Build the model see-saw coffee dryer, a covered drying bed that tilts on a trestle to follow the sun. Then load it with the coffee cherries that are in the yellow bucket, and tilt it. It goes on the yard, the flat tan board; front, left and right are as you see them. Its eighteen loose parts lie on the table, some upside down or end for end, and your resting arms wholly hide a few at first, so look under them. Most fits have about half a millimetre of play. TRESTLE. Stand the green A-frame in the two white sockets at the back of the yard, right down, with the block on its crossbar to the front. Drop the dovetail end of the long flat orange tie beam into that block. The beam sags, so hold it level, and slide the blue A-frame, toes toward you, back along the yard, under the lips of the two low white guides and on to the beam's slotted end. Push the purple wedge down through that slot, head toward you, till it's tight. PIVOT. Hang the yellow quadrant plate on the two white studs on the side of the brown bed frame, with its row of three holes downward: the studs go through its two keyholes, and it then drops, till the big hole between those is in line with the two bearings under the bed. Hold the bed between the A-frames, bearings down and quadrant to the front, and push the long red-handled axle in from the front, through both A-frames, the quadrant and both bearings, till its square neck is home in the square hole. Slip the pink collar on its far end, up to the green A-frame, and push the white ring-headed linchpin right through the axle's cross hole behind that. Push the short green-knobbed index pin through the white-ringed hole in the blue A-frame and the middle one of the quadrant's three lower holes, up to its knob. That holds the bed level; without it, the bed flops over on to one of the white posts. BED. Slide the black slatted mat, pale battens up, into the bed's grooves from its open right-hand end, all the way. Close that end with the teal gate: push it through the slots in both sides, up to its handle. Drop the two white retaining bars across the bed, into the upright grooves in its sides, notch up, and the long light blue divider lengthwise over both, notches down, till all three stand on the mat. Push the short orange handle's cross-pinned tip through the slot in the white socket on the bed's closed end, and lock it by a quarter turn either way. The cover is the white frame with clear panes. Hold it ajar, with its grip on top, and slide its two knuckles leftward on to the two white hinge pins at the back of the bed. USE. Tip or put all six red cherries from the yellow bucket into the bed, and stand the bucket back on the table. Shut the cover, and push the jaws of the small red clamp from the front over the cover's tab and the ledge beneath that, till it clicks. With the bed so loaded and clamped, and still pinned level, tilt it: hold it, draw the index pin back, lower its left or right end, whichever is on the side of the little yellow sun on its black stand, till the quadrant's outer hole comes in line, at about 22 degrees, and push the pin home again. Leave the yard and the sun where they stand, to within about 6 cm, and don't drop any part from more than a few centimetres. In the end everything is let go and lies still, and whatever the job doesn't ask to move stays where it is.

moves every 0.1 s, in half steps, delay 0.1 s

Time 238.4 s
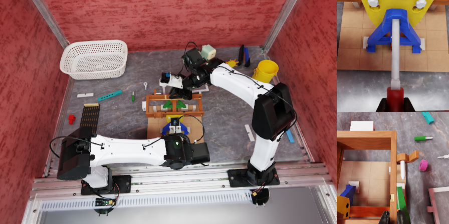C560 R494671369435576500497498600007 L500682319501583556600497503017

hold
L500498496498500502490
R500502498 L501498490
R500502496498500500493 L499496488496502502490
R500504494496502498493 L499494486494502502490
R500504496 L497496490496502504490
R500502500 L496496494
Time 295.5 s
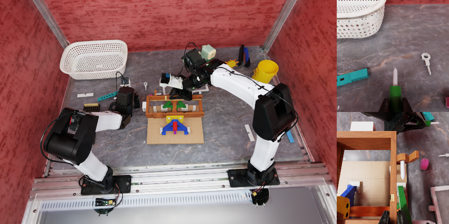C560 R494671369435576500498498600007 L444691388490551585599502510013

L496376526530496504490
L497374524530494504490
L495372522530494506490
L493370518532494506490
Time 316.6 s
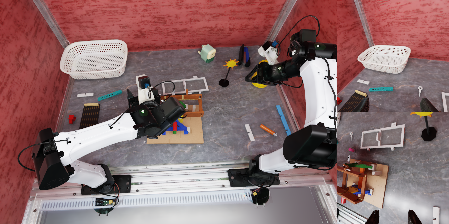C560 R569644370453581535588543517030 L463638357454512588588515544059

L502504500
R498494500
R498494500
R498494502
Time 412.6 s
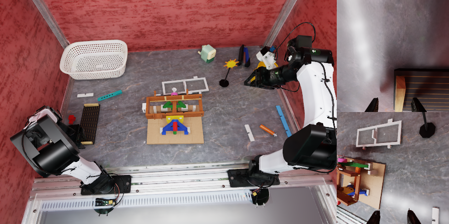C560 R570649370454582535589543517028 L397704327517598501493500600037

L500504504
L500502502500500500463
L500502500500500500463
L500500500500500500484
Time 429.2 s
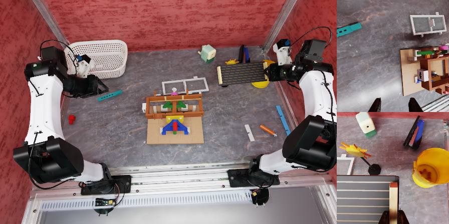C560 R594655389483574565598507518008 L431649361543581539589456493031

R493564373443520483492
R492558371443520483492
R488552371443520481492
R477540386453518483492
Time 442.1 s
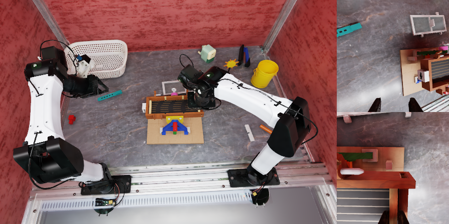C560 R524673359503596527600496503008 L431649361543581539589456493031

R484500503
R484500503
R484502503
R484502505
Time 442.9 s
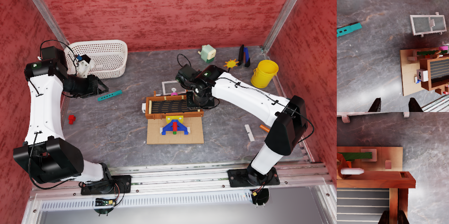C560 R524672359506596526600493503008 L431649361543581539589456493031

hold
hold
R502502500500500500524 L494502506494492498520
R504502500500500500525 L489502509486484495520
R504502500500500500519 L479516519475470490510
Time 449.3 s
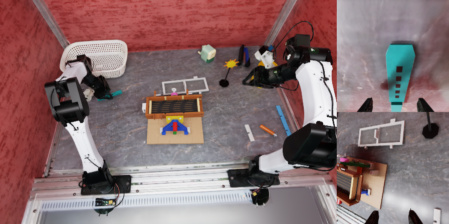C560 R569649370453581534588544518031 L416703395532594513462499593050

L504526506
L504524506
L502522506
L502520504
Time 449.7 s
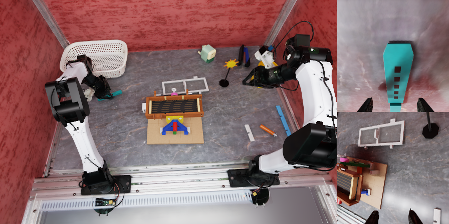C560 R569649370453581534588544518031 L417703396531594514462499593050

L502520504
L502516504
L502510504
L500502504
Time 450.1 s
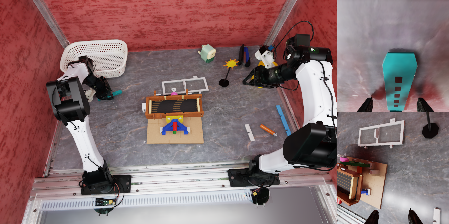C560 R569649370453581534588544518031 L417706396532594513462500592050

L500498504500502500460
L500498502500502500460
L500498500500502500468
L500498498500502500480
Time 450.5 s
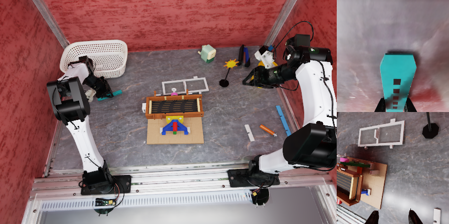C560 R569649370453581534588544518031 L417706396532594513462500592020

L500498498500502500481
L500498498500502500481
hold
hold
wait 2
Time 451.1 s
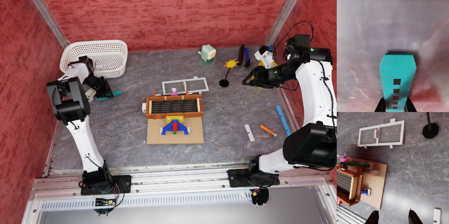C560 R569649370453581534588544518031 L417706396532594513462500592020

R488486505502498498510 L500488500
R475472513504496496510 L498480500
R444462529510492495506 L498468502
R416458539516488493500 L498462502
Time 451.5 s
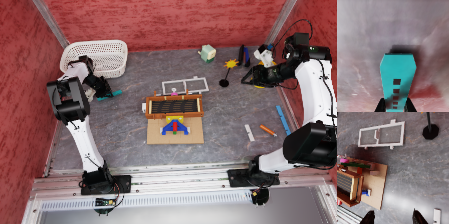C560 R567647372453582534588543519041 L417705396532594513462500593020

R391462546522488495500 L510450499504506498490
R383462553528490496500 L522440495508512494490
R377456553534496500500 L542430494519526491490
R371448552540498502500 L558416497529536488490
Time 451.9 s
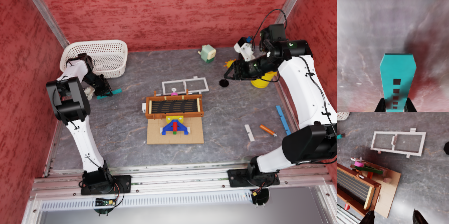C560 R549643375452580534586538533041 L418702396533594511466501594020

R367440542542502508500 L574396500541548486490
R364434532543504513500 L584390499547556483490
R365432516541506518500 L590388497553560483490
R366432504541508522500 L592390495555564481490
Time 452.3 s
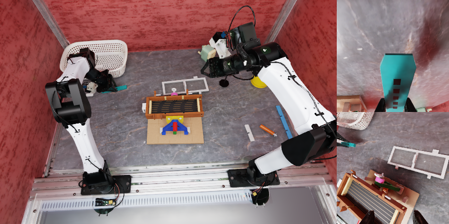C560 R526638377448573543583534544041 L428691396541590516488488598020

R371442484535508524500 L595386494561564482490
R376444471533510526500 L594378496565564482490
R386450461529508526500 L595374490569562482490
R396454456527508526500 L593368487571560482490
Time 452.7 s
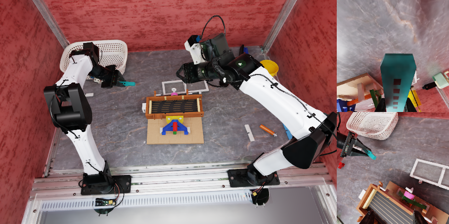C560 R503636371441564549579534551041 L442677393554582522516465592020

R416464465521508521500 L593366479573560480490
R428472472517508519500 L593364477575560480490
R446480495515510517500 L594362468577560479490
R455494511511510513500 L592360461579558479490
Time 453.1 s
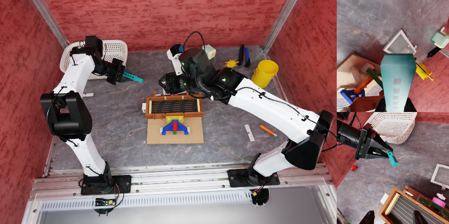C560 R488634362436557552576536554041 L455661389566570526537439571020

R471500516508508508500 L587366455578554477490
R483496515506506506500 L579370453576552476490
R491486510508504506500 L567388454569546478490
R494482506508504508500 L559404457563540480490
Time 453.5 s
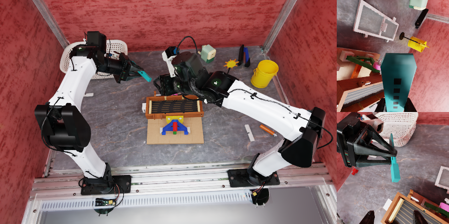C560 R485636363437556554577536553041 L468646382578556526545419539020

R494482506508504506500 L544430465551532481490
R494484506508502506500 L534446472543524485490
R494486504506502506500 L521456485535516486490
R496490502 L515460491529512490490
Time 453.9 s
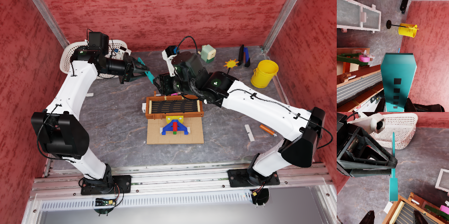C560 R484635364436554555577536553041 L474641377585548523544412519020

R498494500 L510458495527508490490
R500496498 L508458494525508491490
R502496498 L506460494523506491490
R502498498 L506458494521506491490
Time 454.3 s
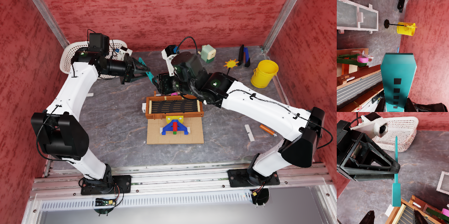C560 R483634364436552556576537553041 L474641377585546523544411516020

R502498498 L506464494518506493490
R502496498 L504476498512504495490
R502498498 L502490502506502498490
R502498498
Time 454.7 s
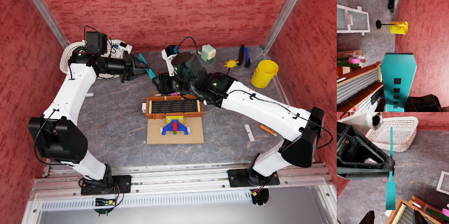C560 R483634364436552557576537553041 L475635376588541525541409507020

R502498498 L500504502
R502498498 L500504502
R502498498 L500504502
R502498498 L500504502
L500504502
L500504502
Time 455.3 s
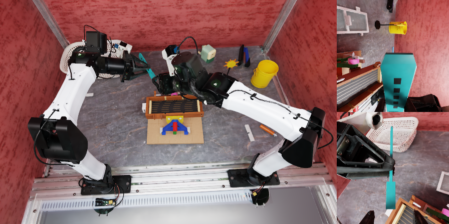C560 R484634364436552557576537553041 L475635376588541525540409506020

L500504502
L498504502
L498504502
L498504502
L498504502
L498504502
L498504502
hold
L500504502
R490504505
R481508513496498500500
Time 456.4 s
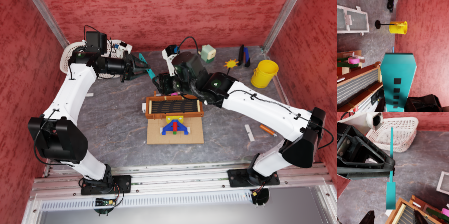C560 R484634364436552557576537553041 L475635376588541525541409507020

R481508513
R475510519
R473510518
R473508520
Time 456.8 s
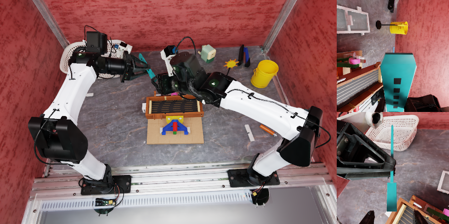C560 R482635365436553556576537553041 L475636376588541525541409507020

R477504517
R479500519
R477498521
R477496521
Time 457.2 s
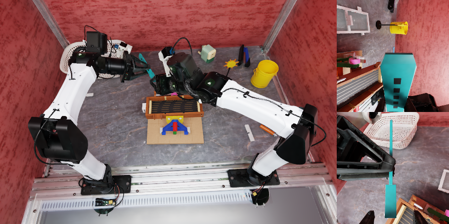C560 R481638366436554555577537553041 L475636376588541525541409507020

R477496521
R477494521
R479490519504500504500
R481488519504500506500
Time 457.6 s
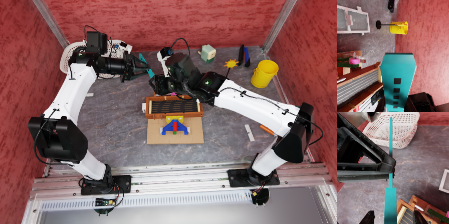C560 R480639366437555554577537552041 L475636376588541525541409507020

R483488515504500504500
R485488513504500504500
R485490513
R485490513
R485490513
R485490513
R485490513504498504460
R487490511502498504460
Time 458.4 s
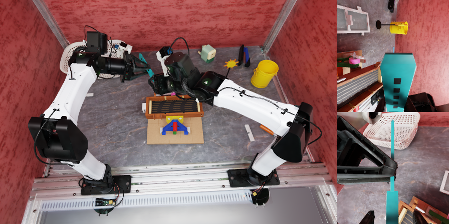C560 R479638367436554555577537553030 L475636376588541525541409507020

R491494510502500504480
R494494508502500502489
R494496506502500502489
R494496506502500502489
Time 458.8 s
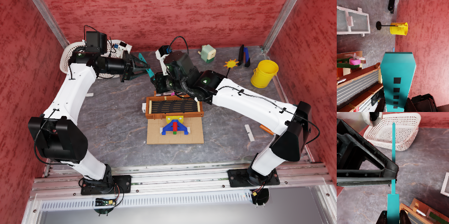C560 R478638368436554555576537553012 L475636377587541526541409507020

R496496504 L502498496
R498494504 L504498496
R498496502 L504500496
R498494502 L504498494
R498496502 L504498494
R498494502 L502498494
R498494502 L504498494
R498494502 L504498494
R498494502 L502498494
R498494502 L502498494
R498498500 L500496500500502498526
R500502500500500500490 L496494506500500498526
L496496506500500498522
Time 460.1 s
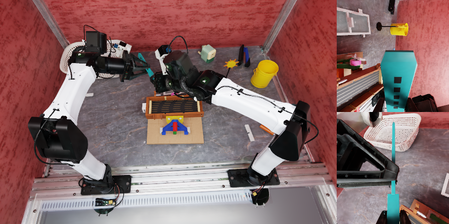C560 R477637369435552555576538553012 L475636376588541525541409507033

R508514492496500494490 L485498515
R513520491495500490490 L477498513502494502500
R515522489493500490490 L469496508502492502500
R515524489493500490490 L463490508504492502500
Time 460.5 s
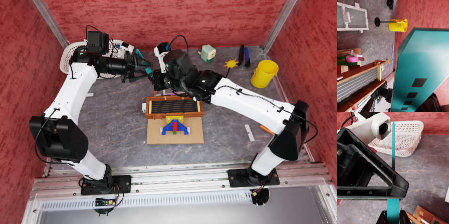C560 R476635369434549557575539554012 L476635375588541522541409507045

R515524489493500490490 L458488506504492500500
R515524489493500490490 L452480505504492500500
R515524489493500490490 L448474503506494500500
R513518491494500492490 L442470497508494502500
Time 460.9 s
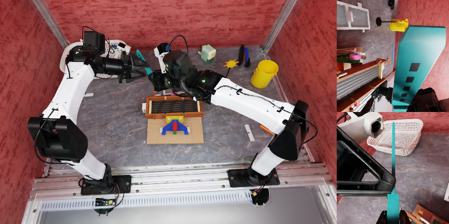C560 R477636369434551556575538554012 L473634374588541523541409507045

R508512492496500494490 L436472492506494502500
R504506494 L421488481513492517500
R502500496 L407498472520492529500
R491490479498496500490 L390524463525488550500
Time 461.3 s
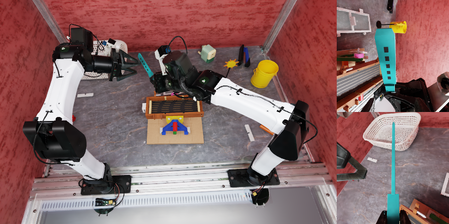C560 R478639368436554555577537553012 L465630373587542526543410503045

R482482461494494500490 L374540456530486568500
R470496430490490497490 L367554452527488582500
R462510406484490495490 L361572450519490587500
R470534402482492493490 L370586460509494581500
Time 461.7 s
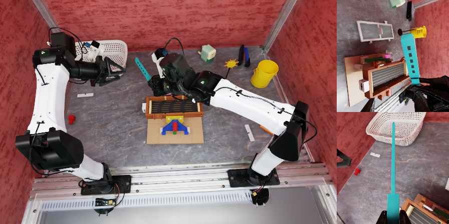C560 R475639362435557550575537555012 L450634367572559537565425494045

R483542413481498489490 L380592467502496574500
R498544434483506489490 L407580476499496556500
R505548444485508489490 L429566484499496544500
R511546453487510489490 L446540493502494530500
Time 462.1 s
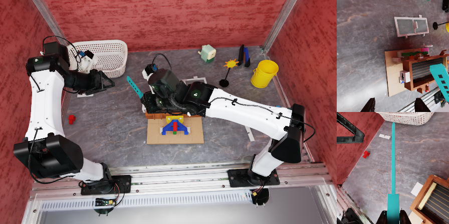C560 R470644347435564540573539556012 L437646362553577536584446492045

R512542459489510489490 L456520501507492522500
R514530465492510492490 L462506506507492516500
R514528467492508492490 L466504504507490512500
R516528467493508490490 L468502502505490510500
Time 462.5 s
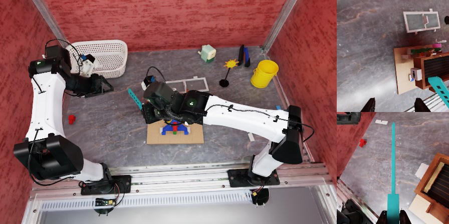C560 R470651339439570537576539552012 L435649361548580535587452491045

R518526465494508492490 L468502502505490510500
R518528463495510490490 L474502502504492508500
R522532463495510490490 L484502501502494506500
R524530463495512490490 L494504502
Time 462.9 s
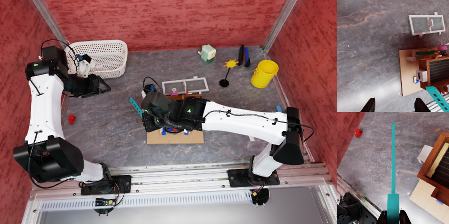C560 R471655333443575534578537550012 L431649362544581539589456493045

R526532463495512488490
R523520477496510492490
R519508491498508494490
R516504503502508496490
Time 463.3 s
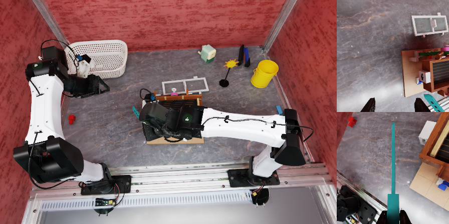C560 R473659326447578532581536547012 L430650362542582539590457493045

R514500505502508498490
R512498507504506498490
R512498505504506498490
R510498505
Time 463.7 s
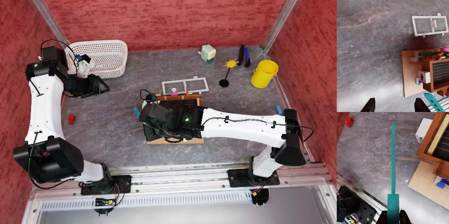C560 R473660327448579533582535545012 L430650362542582539590457494045

R508500502
hold
hold
hold
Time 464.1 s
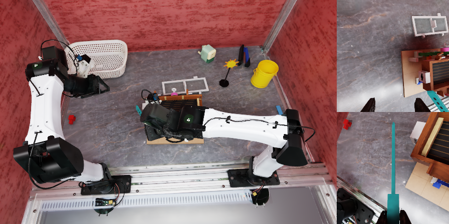C560 R475659327449579535583534544012 L430650362542582539590457494045

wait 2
R505510484496500498490 L500498498
R512520469494502494490
R521530457493506490490
R525532453491508487490
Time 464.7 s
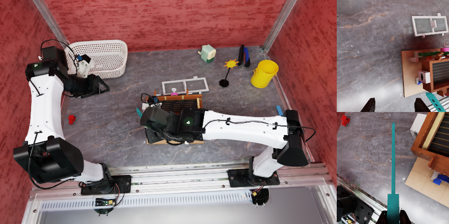C560 R475661324451580534584533544012 L430650362542582539590457494045

R526530461493510488490
R528526470495510488490
R530524474495512488490
R530524474497512488490
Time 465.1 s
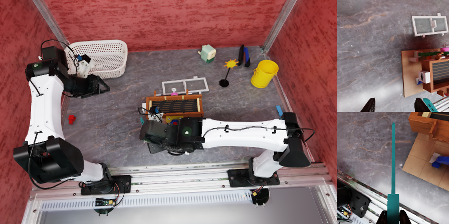C560 R478666317457584532587529541012 L430650362542582539590457494045

R540530466497514486490
R551536457497516482490
R563540452497518478490
R571538452499522476490
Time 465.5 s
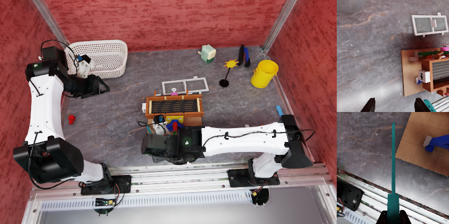C560 R483670310464588532590524536012 L431650361542582539590457494045

R558528473501518482490
R561524478505520482490
R567522480507522480490
R578522477511522479490
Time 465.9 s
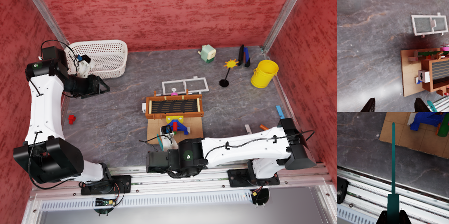C560 R491675303474590534594516530012 L431650361542582539590456494045

R584522475513522477490
R589516485517524477490
R591510493521526477490
R592502499525526479490
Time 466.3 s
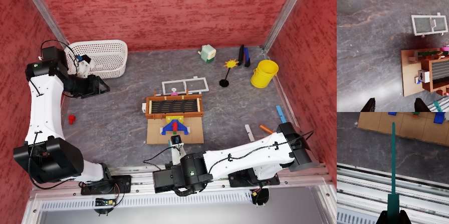C560 R501678296484590540597507524012 L431650361542582539590456494045

R596498506527524482490
R603488520535526484490
R608480530541526484490
R588478533537522486490
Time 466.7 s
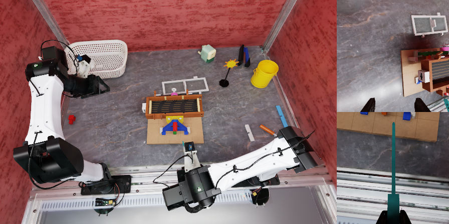C560 R513679294494586550599499515012 L431650361542582539590456494045

R577474555537520490490
R566472570535518492490
R558472570532512494490
R542476567524508493490
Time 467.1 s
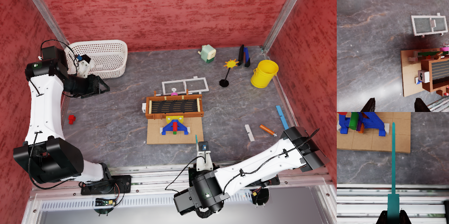C560 R523677299499579561600497506012 L431650362542582539590456494045

R530482564519506491490
R523488557515504489490
R515490549513500489490
R510494539509496488490
